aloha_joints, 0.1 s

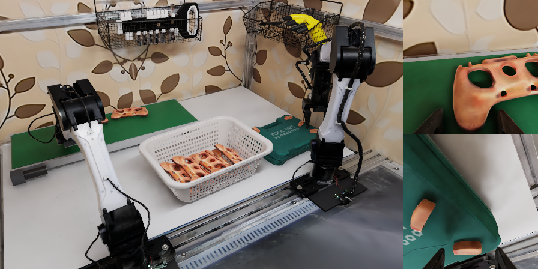R joints -39 87 59 -70 2 -2, 167 -439 80, -13 8 -99, -59 -81 1, 53. L joints 2 134 81 25 10 4, 611 307 52, 89 -14 -44, -15 -99 1, 56. Camera -474 383 634, 74 -42 -52, -49 -87 -1
[0.038, 2.332, 1.410, 0.443, 0.176, 0.077, 0.61, -0.676, 1.520, 1.027, -1.224, 0.030, -0.035, 0.57]

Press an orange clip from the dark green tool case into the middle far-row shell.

[0.038, 2.332, 1.410, 0.445, 0.176, 0.077, 0.61, -0.675, 1.519, 1.005, -1.211, 0.018, -0.029, 0.57]
